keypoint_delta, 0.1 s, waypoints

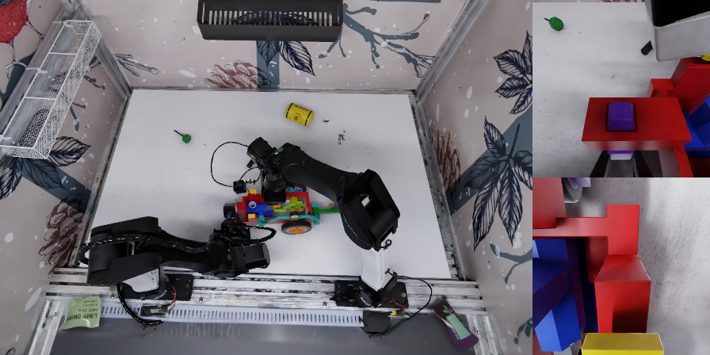R 1 858 369, -16 99 1, -6 -2 100, 12. L -108 862 305, -5 45 89, 100 2 4, 17. Camera 908, -1 89 45, 100 1 0

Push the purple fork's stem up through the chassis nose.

R498502501496499510497500486 L497501500481506495516506497
